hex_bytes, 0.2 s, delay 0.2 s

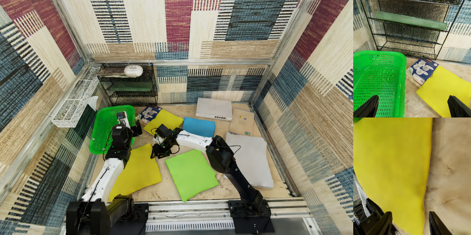R -132 843 383, -58 78 -23, 73 63 29, 50. L -260 644 491, -10 28 95, 99 -9 13, 91. Camera 890, -1 77 63, 100 1 0

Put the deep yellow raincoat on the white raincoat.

8017F182680180080177F800800800800800800000
